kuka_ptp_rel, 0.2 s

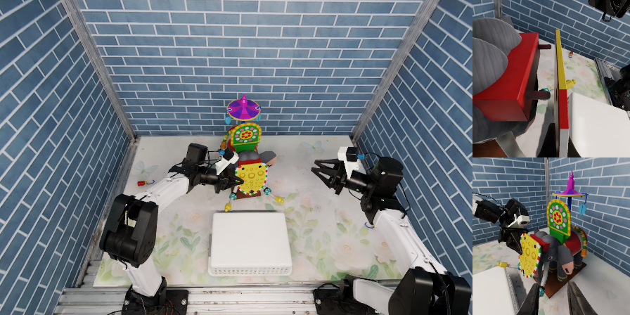R joints -10 68 46 13 -70 -8, 324 -205 302, 50 86 -5, 86 -50 0, 28. L joints -18 100 67 -10 62 19, 345 36 189, 4 -94 -33, -93 -15 33, 4. Camera -123 63 882, 64 -2 -77, -1 -100 1

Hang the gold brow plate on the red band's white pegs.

R: GRIP(29.1)
L: PTP_REL {A1 0.05, A2 -0.03, A3 0.05, A4 -0.15, A5 0.04, A6 0.08}
L: GRIP(0.0)
